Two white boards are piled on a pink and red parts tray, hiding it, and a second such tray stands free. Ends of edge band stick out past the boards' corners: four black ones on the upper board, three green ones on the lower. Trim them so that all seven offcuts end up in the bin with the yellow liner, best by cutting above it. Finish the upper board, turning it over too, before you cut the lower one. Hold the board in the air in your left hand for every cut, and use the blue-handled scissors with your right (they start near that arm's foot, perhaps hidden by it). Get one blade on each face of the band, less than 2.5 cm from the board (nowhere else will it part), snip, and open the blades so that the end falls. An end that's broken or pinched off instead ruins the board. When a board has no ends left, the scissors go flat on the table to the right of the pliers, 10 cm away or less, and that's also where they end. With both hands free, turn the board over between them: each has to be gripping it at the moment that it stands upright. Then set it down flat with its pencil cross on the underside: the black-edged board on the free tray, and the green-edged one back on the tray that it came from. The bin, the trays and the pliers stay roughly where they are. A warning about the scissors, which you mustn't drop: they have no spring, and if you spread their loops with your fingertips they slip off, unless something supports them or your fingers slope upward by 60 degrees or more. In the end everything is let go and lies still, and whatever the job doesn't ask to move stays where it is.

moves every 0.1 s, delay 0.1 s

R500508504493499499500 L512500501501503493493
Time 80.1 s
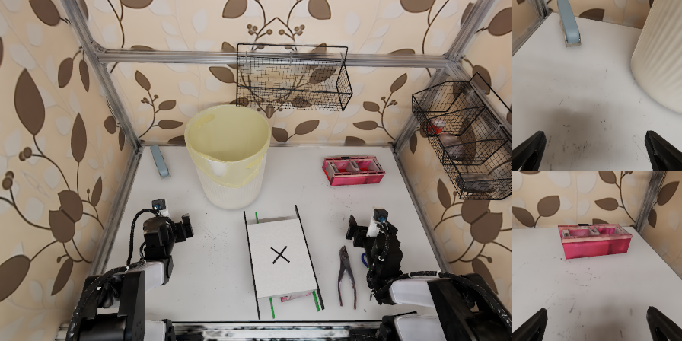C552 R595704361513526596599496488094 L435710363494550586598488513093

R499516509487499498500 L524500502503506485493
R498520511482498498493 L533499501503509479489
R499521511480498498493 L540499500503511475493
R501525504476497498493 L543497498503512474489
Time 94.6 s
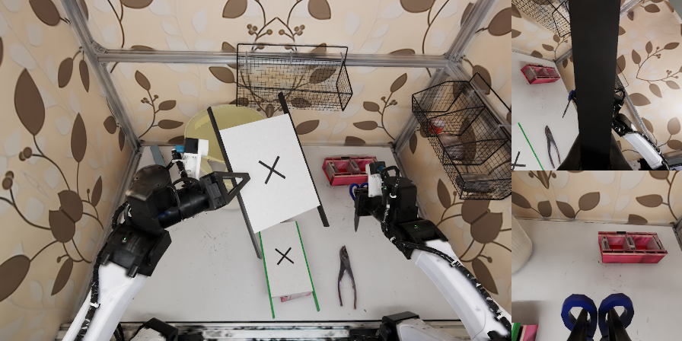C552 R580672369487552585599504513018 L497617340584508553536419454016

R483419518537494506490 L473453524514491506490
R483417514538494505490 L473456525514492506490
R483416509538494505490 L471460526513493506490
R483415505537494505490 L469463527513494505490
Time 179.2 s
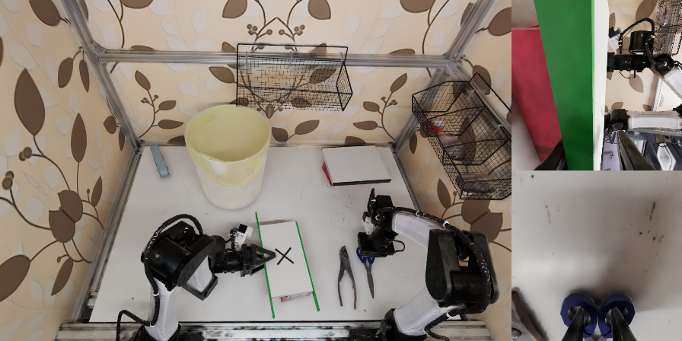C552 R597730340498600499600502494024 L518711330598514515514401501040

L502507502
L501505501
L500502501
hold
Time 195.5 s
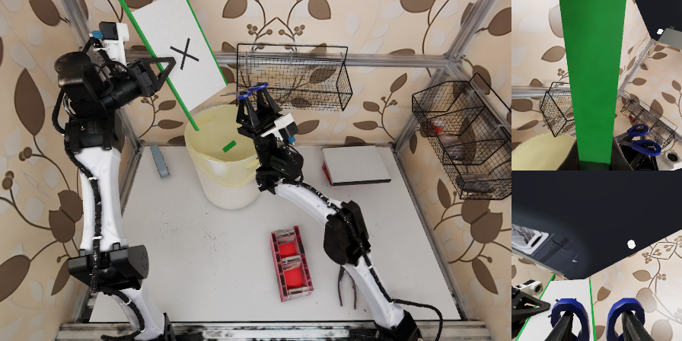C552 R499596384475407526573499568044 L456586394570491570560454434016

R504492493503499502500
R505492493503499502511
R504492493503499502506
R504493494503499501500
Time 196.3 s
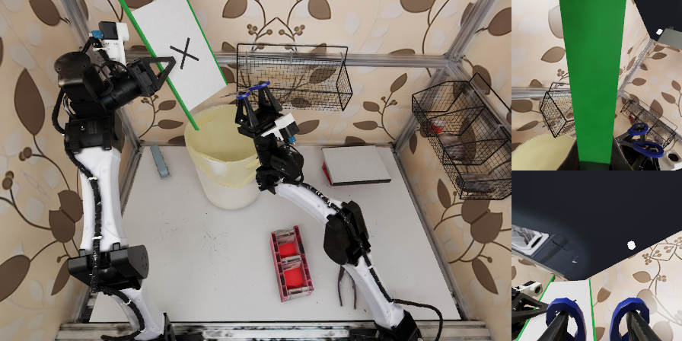C552 R500596384475406525573499568054 L456586393570491570560454434016

R502497497
R502497498
R502498499
hold
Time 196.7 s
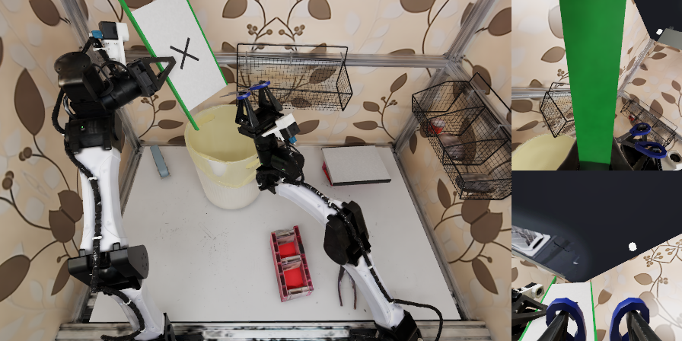C552 R500595383475406524573498569054 L456586393570491570560454434016

hold
R500502502
R499502502
R499502501
R499502501
R499502501
R499502501
R499502501
R500501499
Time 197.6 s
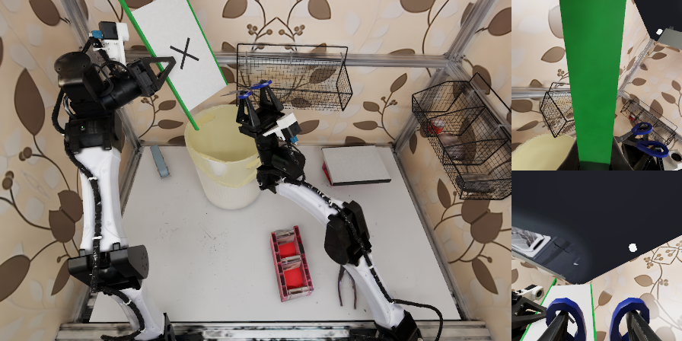C552 R500594383475406523573498569054 L456586393570491570560454434016

R502499497499499500500
R507496491499498500500
R511492486500496500500
R516489480501495501500
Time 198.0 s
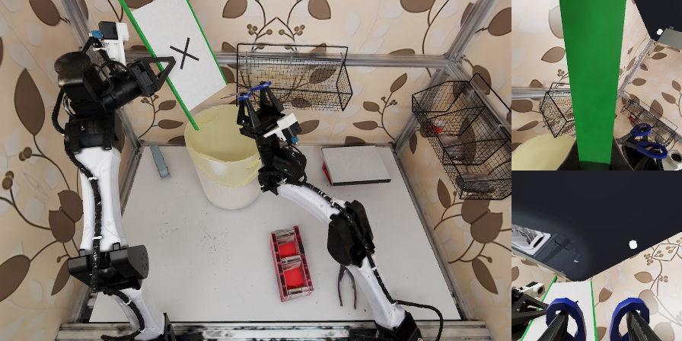C552 R501595382473407525572498570054 L456586394570490571560454434016

R518487477502494501500
R517489478501494501500 L505500509501497499490
R515491480501494501500 L510499518501495498490
R510495486501495500500 L516502529502493497490
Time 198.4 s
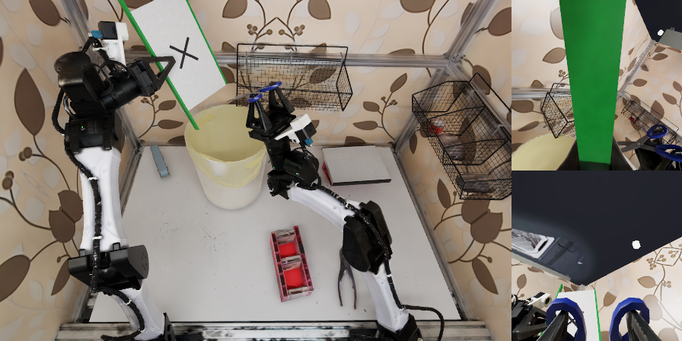C552 R506591376472407524568498573054 L456585394569490572561454435016

R505499492500496500500 L524507537503492497490
R502502497 L523513541502491497490
R499504500 L513512533501492497490
R497505502 L508511528501492498490
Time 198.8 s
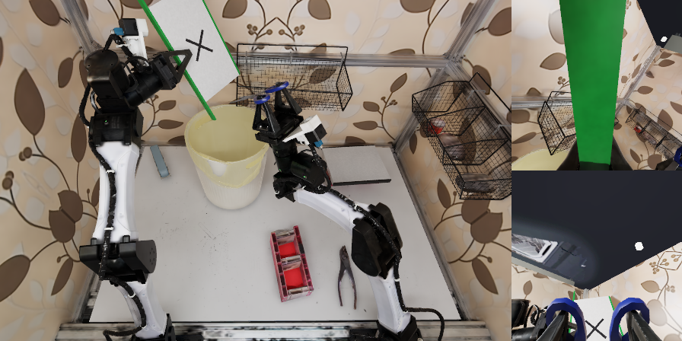C552 R509589372472407523565499576054 L464587403565487575563453437016

R497504502 L507506521503492499490
R497504503 L509504518505493499490
R497504503 L511504514504496500490
R494507505 L508507512503498501490
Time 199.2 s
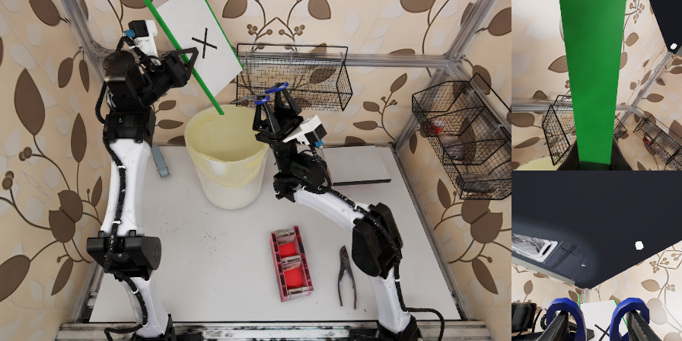C552 R509589372472407523565499576054 L466588408559485579566452442016

R492509507 L503508511
R490510508 L501508510
R489511509 L502508508
R486517513 L502507507
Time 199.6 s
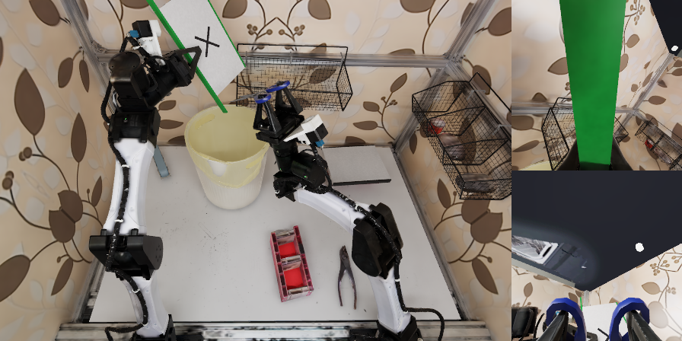C552 R510587371473406521565498576054 L467588409557484580567452443016

R483522516498500497500 L503507506
R481523517498500497500 L503507506
R482522516498500497500 L503507505
R485519513498500498500 L502506503
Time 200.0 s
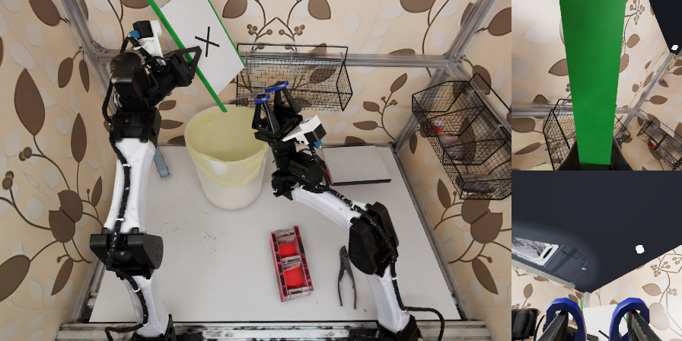C552 R509588372474406520565498576054 L467589410557483580568454442016

R487517512497500497500 L501503501
R488516511498500498500
R488516510498500498500 L501497498
R488516510498500498500 L501497498
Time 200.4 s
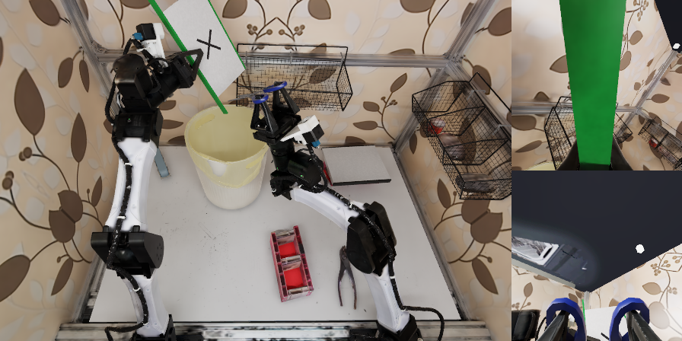C552 R508589373474406520565498576054 L467591411557484580568454443016

R489515510497500497500 L500497498
R492510507 L500497498
R497503502 L500497498
L500497498
